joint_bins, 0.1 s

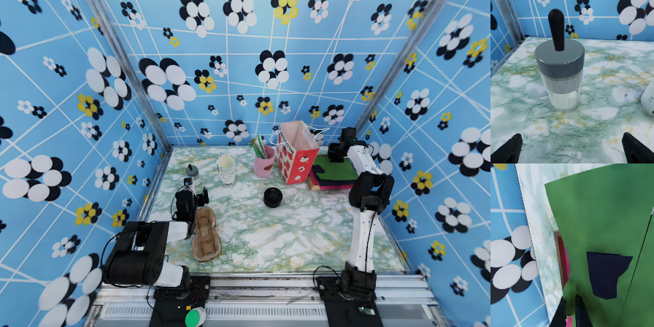R joints -11 145 134 -46 -6 82, 611 -409 71, 55 -2 -84, -84 3 -55, 8. L joints -1 88 20 45 -9 -3, 378 317 77, 91 12 -40, 13 -99 -2, 93. Camera -48 67 797, 64 1 -77, 0 -100 0

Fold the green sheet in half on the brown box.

128 124 126 130 127 128 18 128 128 128 128 128 128 255
